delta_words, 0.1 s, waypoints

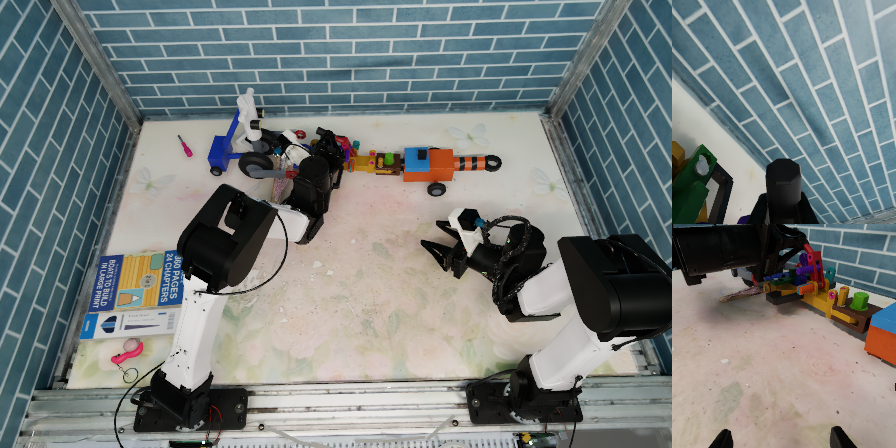R 194 753 422, -75 22 62, 63 0 77, 55. L -28 704 649, 12 2 99, 46 -89 -4, 16. Camera 833, -1 86 51, 100 1 0

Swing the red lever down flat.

R right 0 tipaway 0 open 1 L left 7 up 5 away 2 tipaway 1 ccw 1 close 16
